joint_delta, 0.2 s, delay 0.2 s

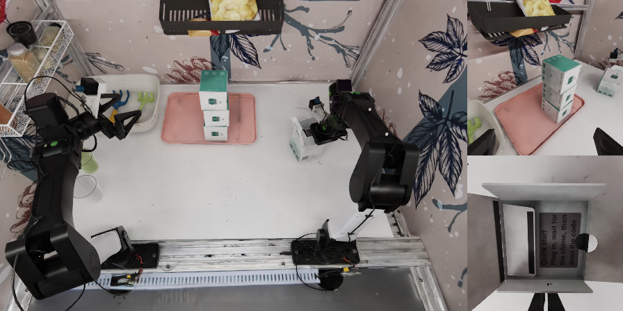R joints -5 94 75 -59 -6 -21, 341 -319 125, 20 7 -98, 29 -96 -1, 2. L joints 19 63 53 -10 62 16, 331 262 319, 71 -68 -19, -68 -73 2, 88. Camera -172 -15 867, 53 -2 -85, -2 -100 1

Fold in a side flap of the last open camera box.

R523562518550509525501 L500500500500500500501
